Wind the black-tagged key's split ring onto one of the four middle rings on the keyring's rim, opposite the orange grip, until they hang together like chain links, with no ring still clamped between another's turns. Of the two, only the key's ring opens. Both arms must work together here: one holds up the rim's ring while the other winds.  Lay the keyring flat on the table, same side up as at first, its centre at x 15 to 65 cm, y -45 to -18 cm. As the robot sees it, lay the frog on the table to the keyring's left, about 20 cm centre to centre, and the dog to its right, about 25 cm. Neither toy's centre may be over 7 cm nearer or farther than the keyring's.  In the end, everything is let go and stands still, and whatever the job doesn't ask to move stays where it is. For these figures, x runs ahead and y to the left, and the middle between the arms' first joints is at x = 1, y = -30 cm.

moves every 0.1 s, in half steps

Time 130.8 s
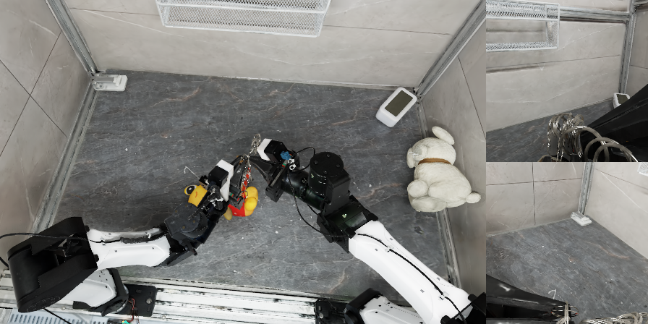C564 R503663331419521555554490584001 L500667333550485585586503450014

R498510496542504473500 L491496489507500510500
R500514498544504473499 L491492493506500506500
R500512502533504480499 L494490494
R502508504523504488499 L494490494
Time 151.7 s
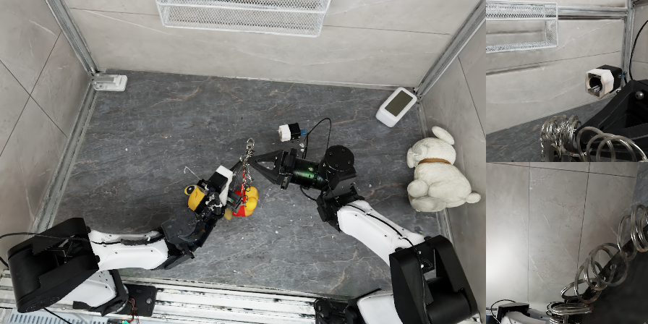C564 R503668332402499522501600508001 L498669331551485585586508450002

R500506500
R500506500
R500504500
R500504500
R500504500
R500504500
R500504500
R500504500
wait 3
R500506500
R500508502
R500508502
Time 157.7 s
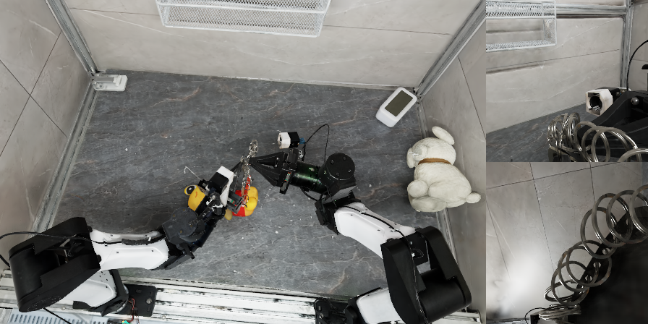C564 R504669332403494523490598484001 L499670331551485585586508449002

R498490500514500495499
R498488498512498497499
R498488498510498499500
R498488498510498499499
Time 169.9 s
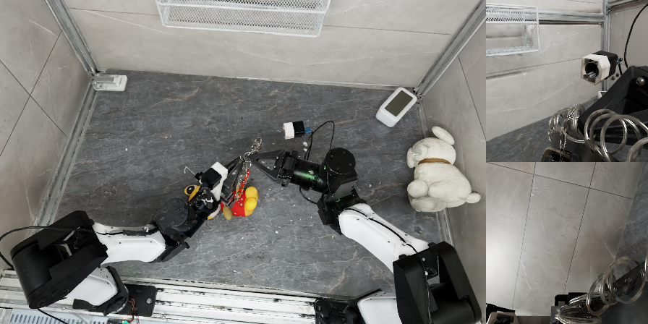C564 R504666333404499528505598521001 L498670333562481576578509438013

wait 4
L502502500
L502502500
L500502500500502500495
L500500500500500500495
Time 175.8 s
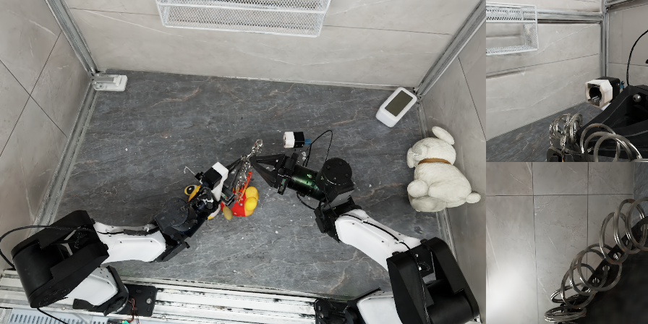C564 R504670333407497536496600499001 L498670334563481576578509438010

L500500498500500500508
R500492500 L502516496
R500492502 L504520496494502506500
R500490502 L504522498494502506500
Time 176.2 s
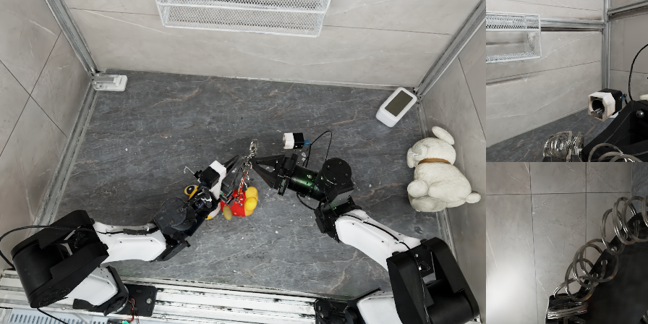C564 R504671333406497535497600498001 L498668334562478576578508438014

R500490502 L504520498494502506500
R500490502 L504520498494502506500
R502492504 L491522489496502506500
R500492502 L481526479496502506500
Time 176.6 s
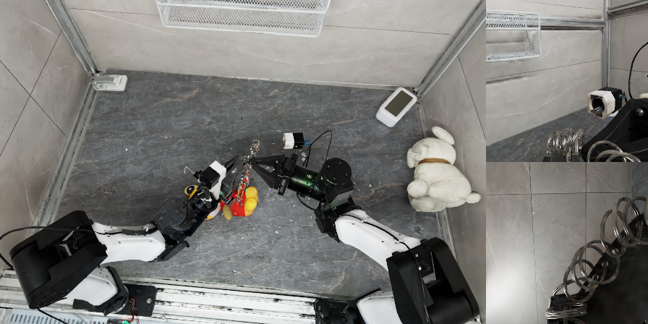C564 R504671333406497535497600498001 L497669333562480576578509438014

R502490502516502493500 L464524470496502504505
R502488504529502484500 L458514467498502502505
R502486504535502480500 L448504471500502500512
R502480504537502479500 L448502477500500502510
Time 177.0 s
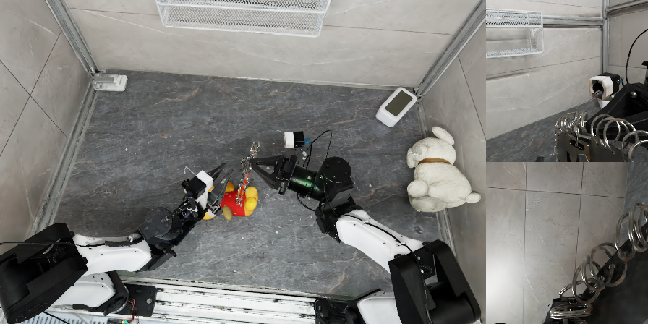C564 R504671333406500535504600508001 L490670328562479575578509438025

R500478504533500482500 L451506485498500504505
R500482504525500486500 L467512490
R500484504527500482500 L486520495494502506500
R500482504535502478500 L498526498492504507500
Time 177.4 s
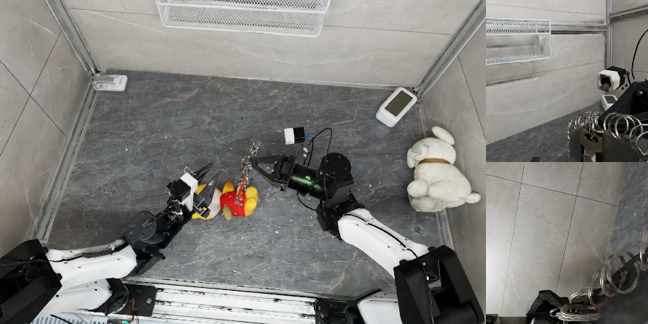C564 R504671333406504535512597521001 L485668327562478576578509439027

R502476504542502473500 L502528500492502507500
R502474504546502471500 L500522500494502504500
R502478504546504469500 L498518500
R502484504544504469500 L498516500
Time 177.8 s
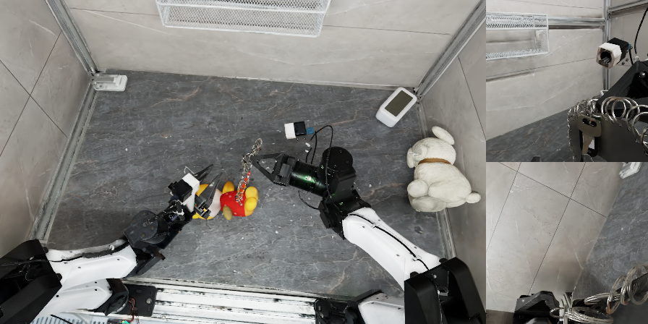C564 R505668334407509537525588541001 L485669326563480575578510438027

R502488504544506469500 L498514500
R498486500544504469500 L500508502
R496484498546504467500 L500504502
R496480500546504467500
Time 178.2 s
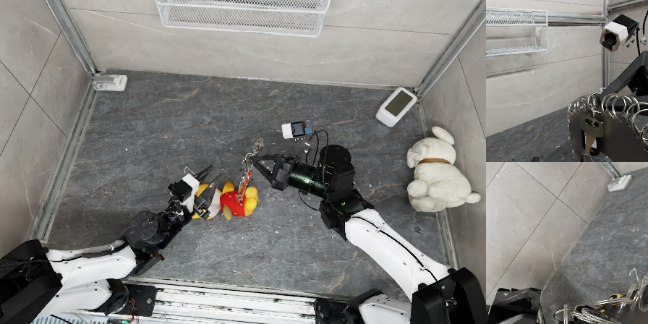C564 R505668333410515541538572557001 L485670326563481575577509437027

R498480500546504469500
R498480500546504469500
R498484498546504469500
R498480498546504469500
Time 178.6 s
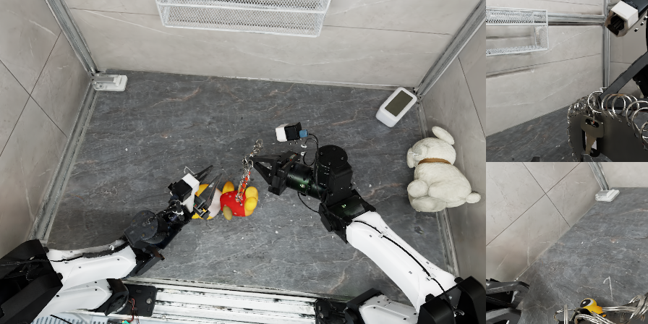C564 R504668333413521545549552570001 L485670327563481575577509437027

R498476498548504469500
R498474498548504471500
R498474500548506471500
R498476500548506471500
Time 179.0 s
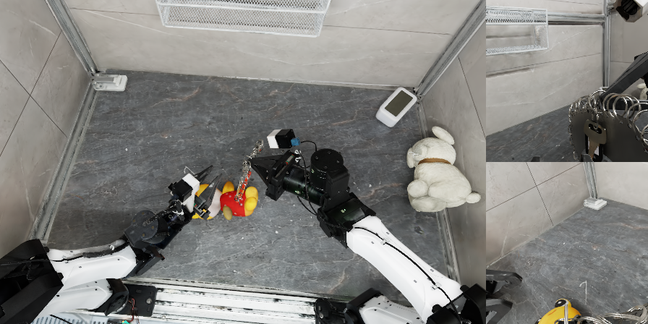C564 R504668332417524550555527579001 L485671327563482575577509437027

R498476500548506471500
R500478500548506471500
R502480502535506480500
R502482502521504489500
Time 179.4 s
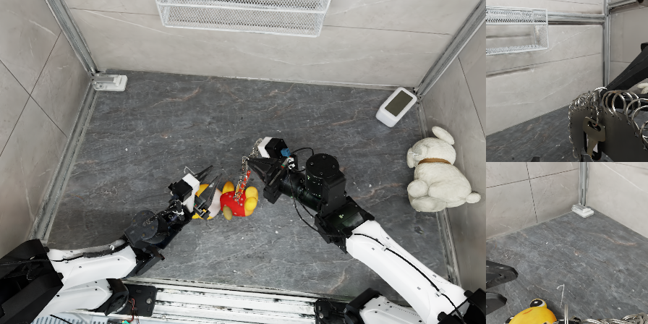C564 R503666331420524556558503582001 L485671327563482575577509437027

R504486504510504495500
R502486500
R500486500
R500484498
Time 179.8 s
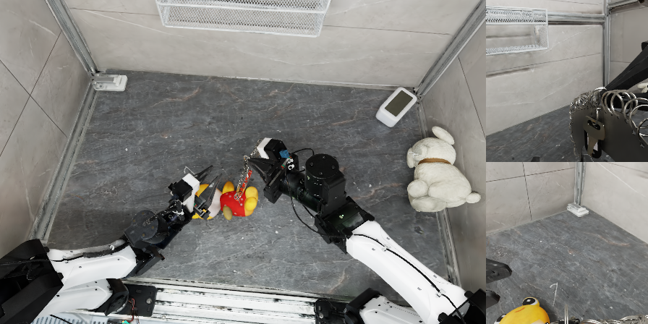C564 R503667332422525557559500581001 L485671327563482575577509437027

R500484498
R498484498
R498486500
R498490500
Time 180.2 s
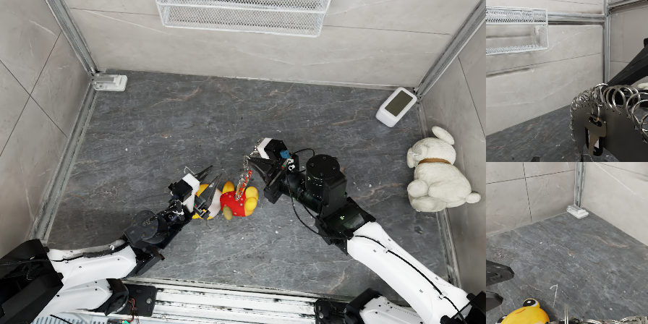C564 R503665331422524557559499581001 L485671327563482575577509437027

R498492502
hold
hold
hold
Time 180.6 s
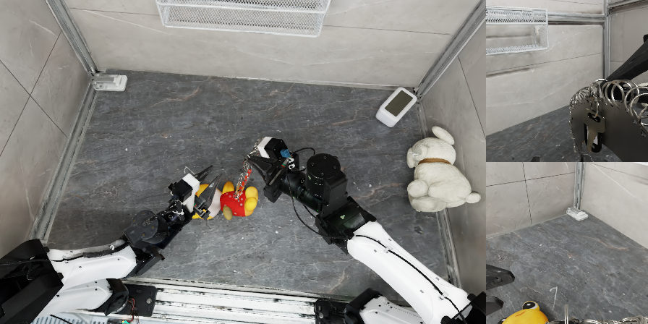C564 R503664331422523558559499581001 L485671327563482575577509437027

hold
hold
R523516514
R546530527498496498500
R552538531
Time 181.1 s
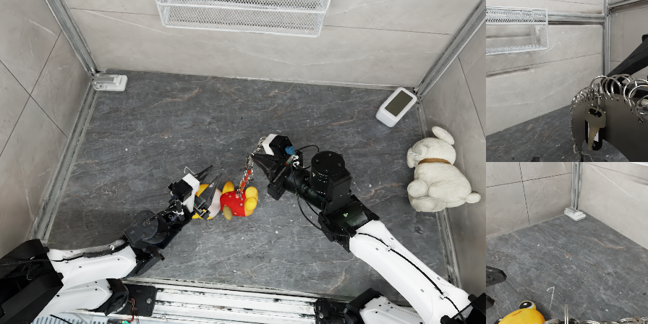C564 R507664334422523559560500580001 L485671327563482575577509437027

R558552532498492496500
R552566527498486496500
R546568521498484496500
R550566523498484496500
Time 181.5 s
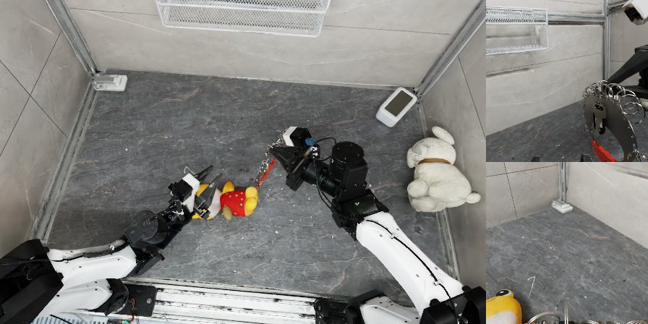C564 R518670341423525559561501579001 L485671327563482575577509437027

R549562519500482498500
R545554515500482498500
R549558517500482498500
R549560517500480498500
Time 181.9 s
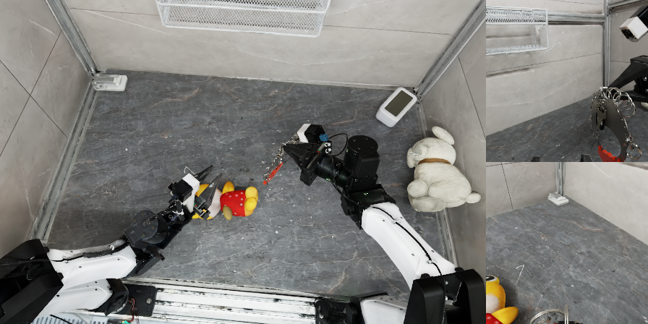C564 R527677347422526557559501581001 L485671327563482575577509437027

R545556515500482498500
R547554519500482498500
R548546521502480500500
R541538519504482500500
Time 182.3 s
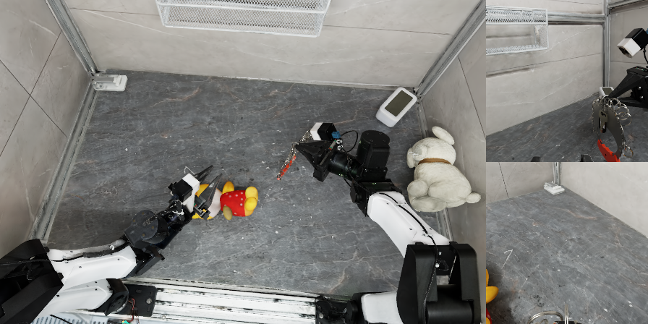C564 R536684353421527554557501582001 L485671327563482575577509437027

R523550512500484498500
R500560506496484494500
R480568507491486493500
R468574508489488489500
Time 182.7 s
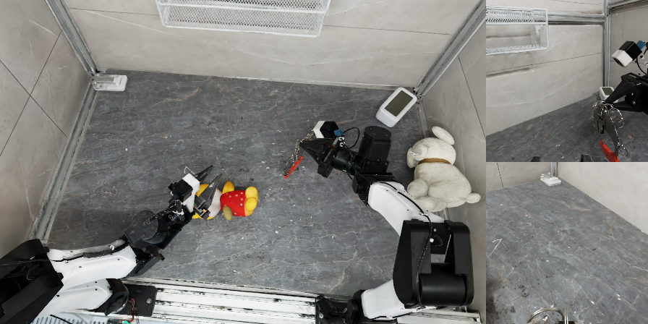C564 R538690357420530552554499584001 L485671327563482575577509437027

R453574509485490487500
R447572516483494483500
R445568524483498481500
R446568526481500479500
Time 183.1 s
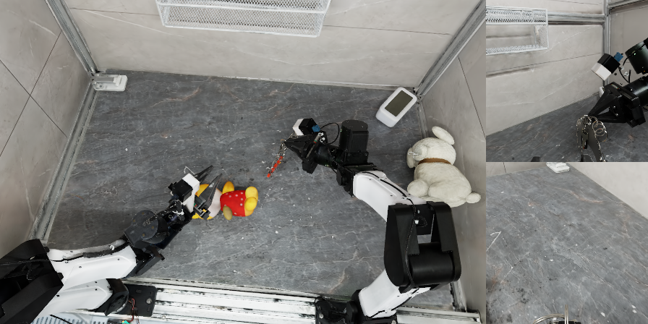C564 R528695362420537548551497586001 L485671327563482575577509437027

R447572524479502479500
R453582521476502478500
R465596514472504478500
R472606508470504476500
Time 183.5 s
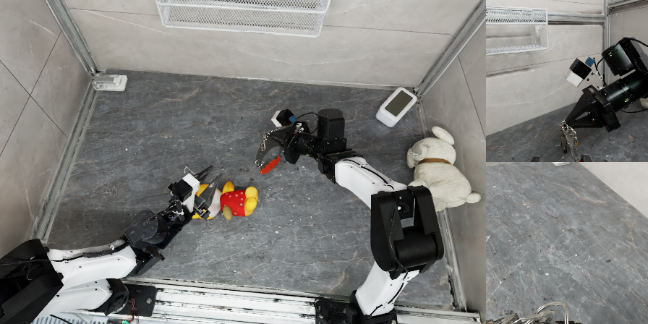C564 R517698368423542547550494587001 L485671327563482575577509437027

R496616494468506474500
R513620481466504472500
R530616472468504474500
R536608467472502476500
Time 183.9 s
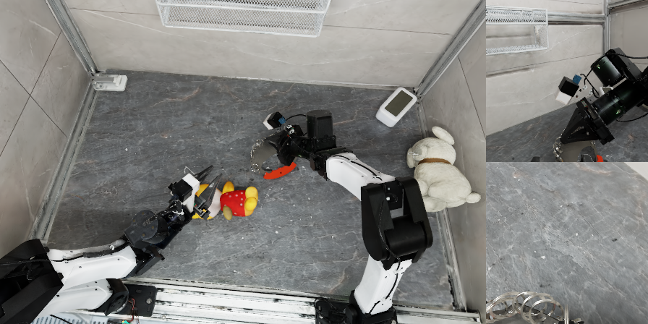C564 R517708369429553546552496585001 L485671327563482575577509437027

R534604466474500478500
R534606464475498480500
R529608462475498480500
R529608460475498480500
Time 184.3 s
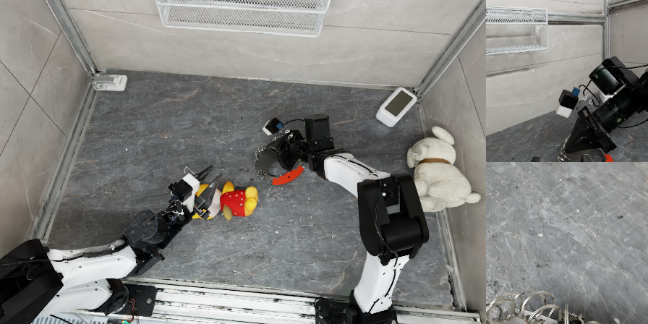C564 R519715368433560544551495586001 L485671327563482575577509437027

R527600462475498482500
R525594460475500482500
R525594460473500484516
R525594460471502484516
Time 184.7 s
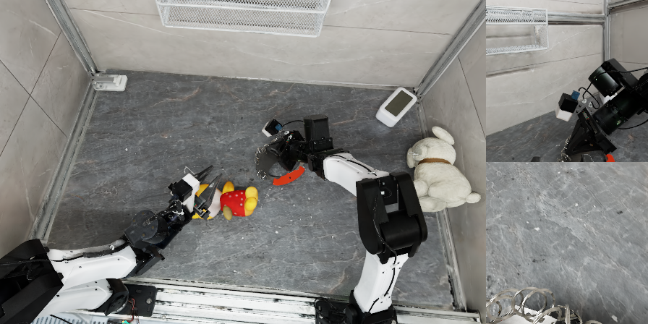C564 R519717369435562544551493586010 L485671327563482575577509437027

R527592458471502486511
R521576460475500490500
R519566463477498492500
R517564461477498492500
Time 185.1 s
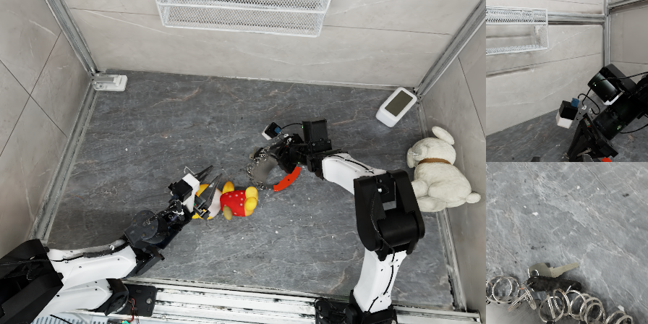C564 R520721367437566541551495586015 L485671327563482575577509437027

R514558463479498493500
R512540471484500495500
R517506479492500499500 L504512500493504513506
R521478487 L506522502486510523506
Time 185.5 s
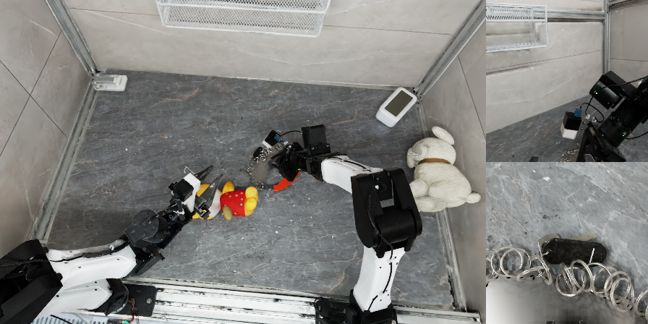C564 R523728363439571535551501586015 L485671327564484575577510437031

R523458488 L510528499478514534508
R521438489 L514538497475518540505
R527410490506496500511 L518552495471520544508
R537398487504494496511 L516566493471520544506
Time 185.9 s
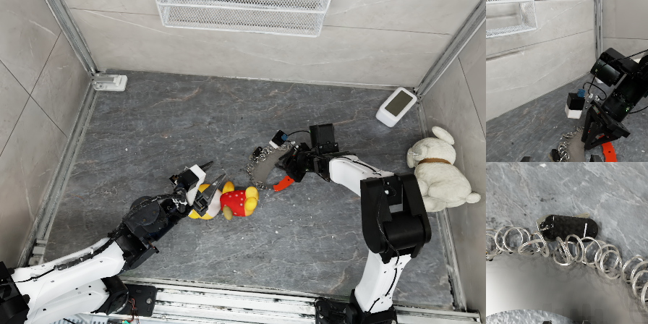C564 R528724361441573534552502585023 L486672328569500572571515432041

R543396487499494492506 L513566491473518542500
R545392489499494490508 L511558489475518538506
R545394483497492488508 L509544489478516534506
R547402477495492486505 L507536491480516531500
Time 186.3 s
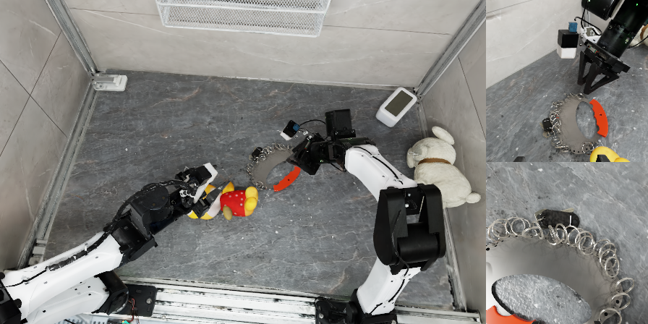C564 R536711360445577532550500586033 L487679328572521566563518425048

R552404474493492484509 L507538489480516531507
R556406472493494484509 L507542491480516531506
R556408470493494484505 L507546491478514532500
R564418464493494482506 L507548491478516534506
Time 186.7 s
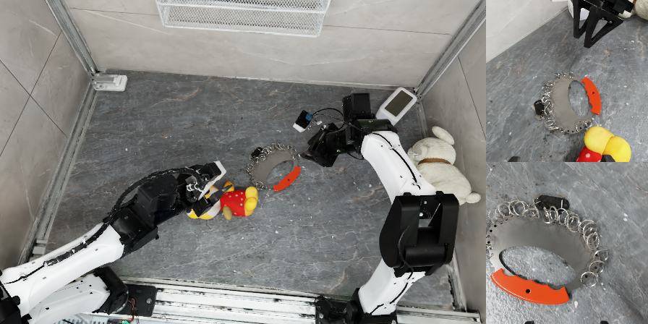C564 R545700359450582528549500587043 L489683328572537559556519419055

R570426461493492480506 L507544491478516534506
R565438459493492482500 L505540492480514531500
R571454459493492480500 L503540490480514529506
R577470459491492481500 L501540488480514529506
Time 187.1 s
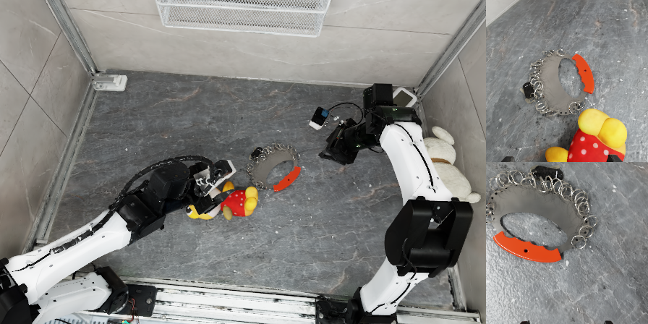C564 R556694356457587523547500588047 L490687329569553550548519415063

R581478458491492479500 L501540490480514529500
R586482462491492479506 L501538490480514531507
R584490464491490479506 L501538490480516531507
R584494464489490479500 L499538488480516531500
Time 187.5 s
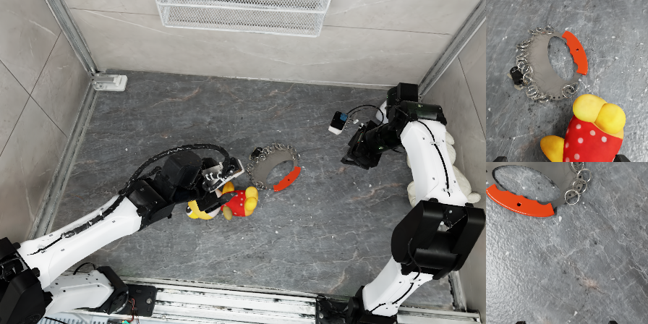C564 R570692352466592520545498589053 L492691329563566542541518410071

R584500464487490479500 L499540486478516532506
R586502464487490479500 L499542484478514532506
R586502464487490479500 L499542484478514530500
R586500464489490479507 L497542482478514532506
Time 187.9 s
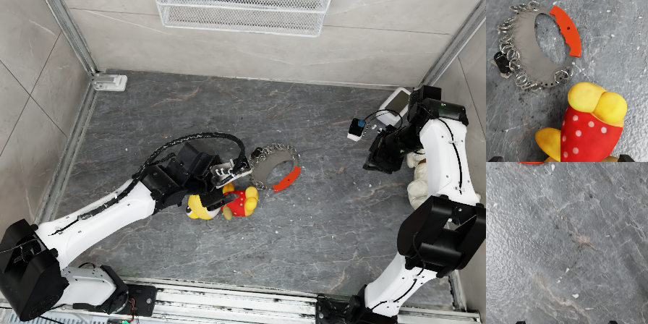C564 R585693348475596514543498590054 L493696330555577532533515407077

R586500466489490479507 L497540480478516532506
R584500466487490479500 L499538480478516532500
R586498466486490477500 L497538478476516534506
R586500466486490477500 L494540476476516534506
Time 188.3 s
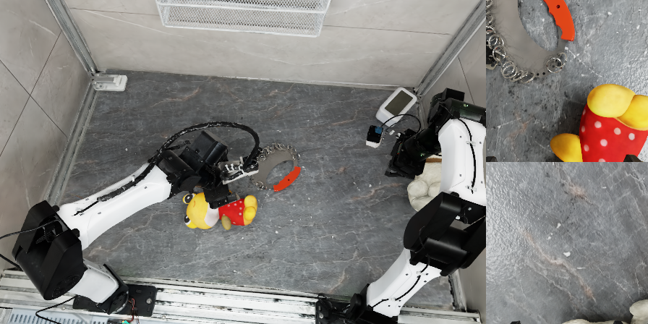C564 R599694345485598510541497591059 L494700332546586522527510404085

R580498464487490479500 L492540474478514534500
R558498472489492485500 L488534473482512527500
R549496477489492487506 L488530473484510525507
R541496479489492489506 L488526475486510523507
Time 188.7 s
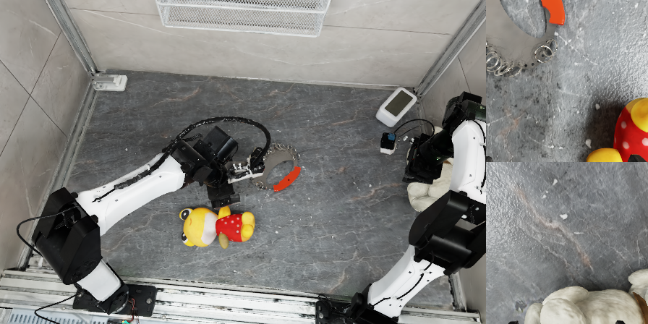C564 R609694342493600506538497593063 L494703331538591514521506403091

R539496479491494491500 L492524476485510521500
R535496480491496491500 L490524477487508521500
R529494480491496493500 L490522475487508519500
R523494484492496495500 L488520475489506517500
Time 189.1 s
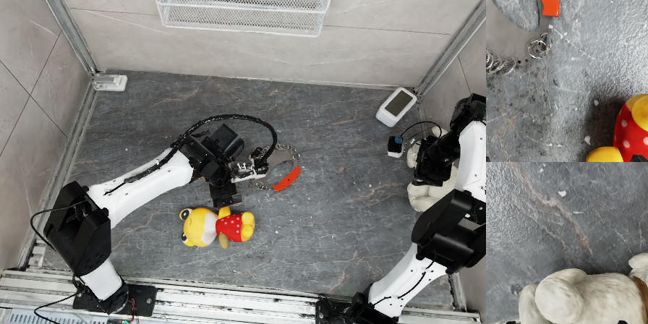C564 R615694340497600504536498593064 L495705331533594510519504402093

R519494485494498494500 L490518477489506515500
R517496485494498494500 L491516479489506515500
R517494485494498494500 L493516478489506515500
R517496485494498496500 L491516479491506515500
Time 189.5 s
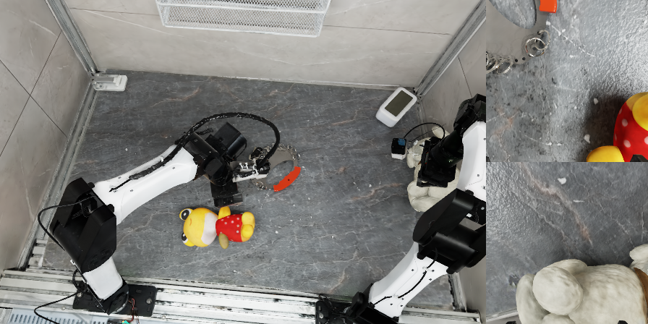C564 R618695339499600503535498594064 L495705332530595508518503402093

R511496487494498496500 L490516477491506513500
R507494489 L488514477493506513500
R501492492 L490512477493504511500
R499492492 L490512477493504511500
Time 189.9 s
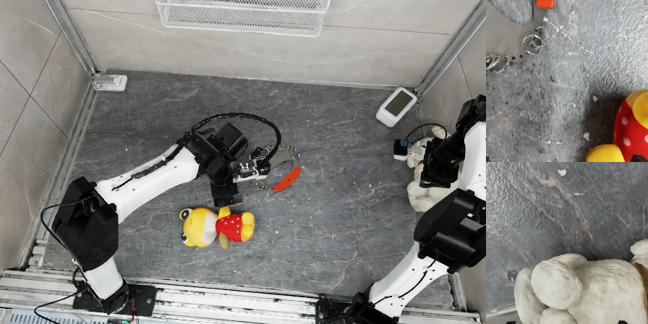C564 R619695339501600502535498594064 L494706331529596507517502401093

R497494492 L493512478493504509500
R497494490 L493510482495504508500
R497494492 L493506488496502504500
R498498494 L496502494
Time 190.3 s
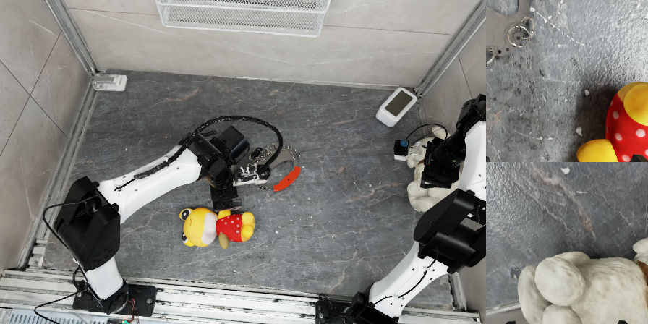C564 R619694338501600501535499594064 L494707329526597504515500401093

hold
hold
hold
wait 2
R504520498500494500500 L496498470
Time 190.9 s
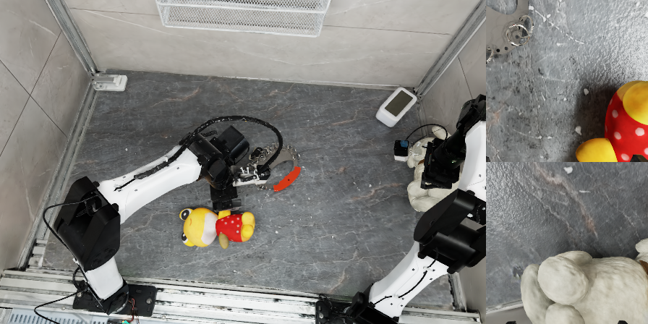C564 R619694338501600500534500594064 L493707328525597504515500401093

R508540495500488500500 L494498440500496500500
R510548495500486500500 L491496430
R514552495502484500500 L493484424502492498500
R518550501508484497500 L493480428504488494500
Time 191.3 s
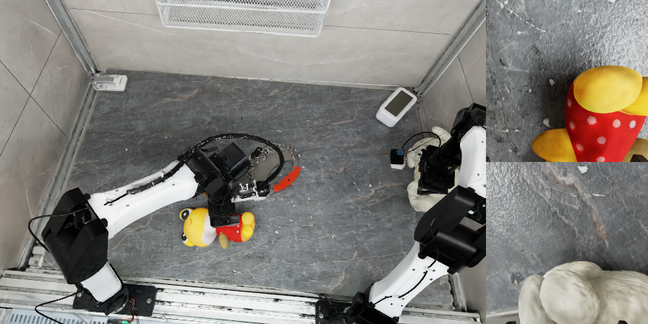C564 R619702336499600497528503596064 L492708317524597502513499401093

R516546499508484497500 L492488436504488496500
R514538503508488497500 L496506446502488496500
R513528509510492495500 L503524460504488496500
R511528509510496495500 L510550477502490496500
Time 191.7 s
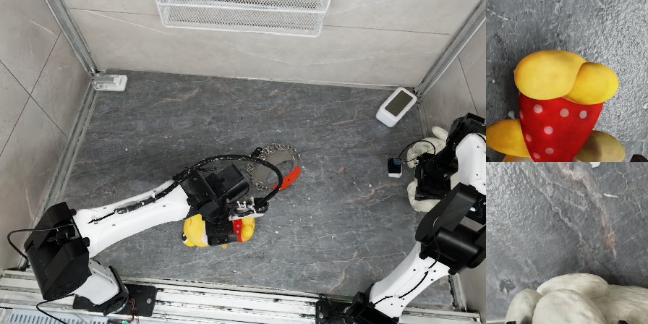C564 R620709335499600497522503597064 L491710306523597502515499401093

R506530506508500497500 L516556493504490496500
R506524506506500498500 L521548511506492494500
R507514508508500497460 L523548514506492494500
R506506506506500498460 L519546511504494496500
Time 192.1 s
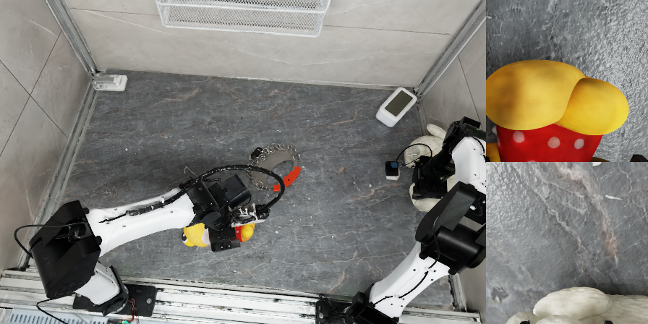C564 R621712336500600498521502598044 L493717306524597504517499401093

R504504502504502500463 L517540507502496496500
R504502502504502500470 L515532507
R504502502504502500470 L512528505
R504502502504502500470 L508528501
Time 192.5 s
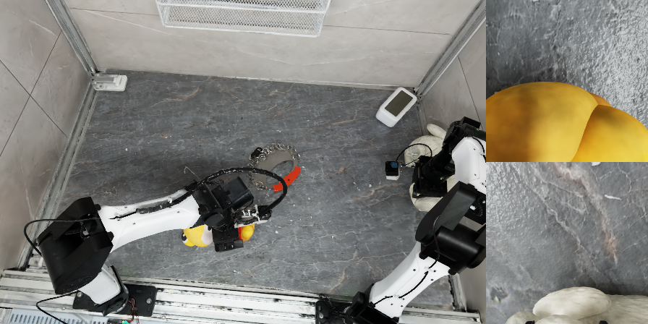C564 R621712336500600498521502598041 L495720307525597504517500402093

R502502500 L506530500
R502502500 L506530500
L506530500
L504522500500496500460
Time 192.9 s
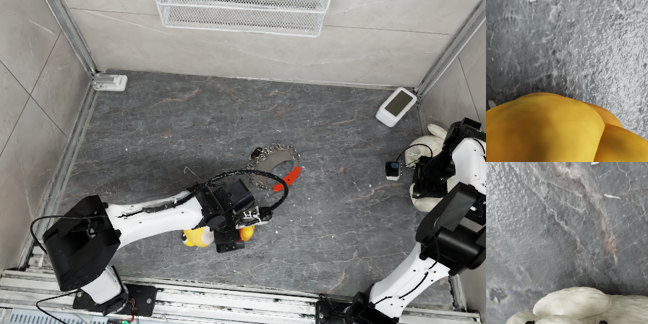C564 R621712336500600499522501598041 L496723307525597504517500401084

L502516500500496500460
L502512500500496500460
L500512500500496500460
L500512500500496500460
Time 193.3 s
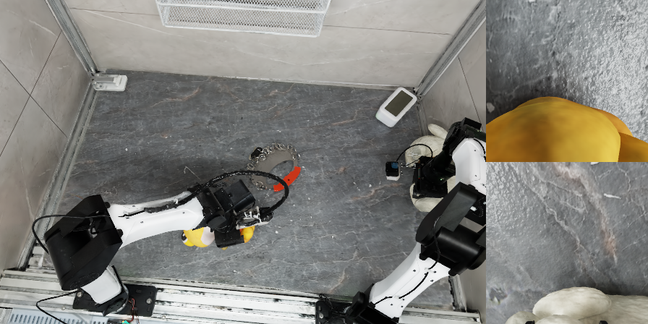C564 R621713336500600499522501598041 L496724307525597505518500402065

L500512498500496500460
L500510498
L500508498
L498506498
